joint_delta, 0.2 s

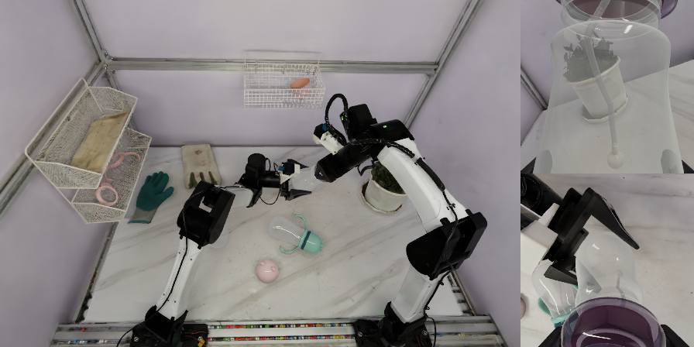R joints 18 103 113 -74 -10 -17, 386 -140 262, 35 31 -89, 62 -78 -3, 68. L joints -29 137 90 47 64 20, 427 -103 160, -6 -100 0, -94 6 -34, 78. Camera -143 82 870, 65 -3 -76, -2 -100 2

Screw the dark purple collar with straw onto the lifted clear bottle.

R501500499501502494459 L498499497487504488459
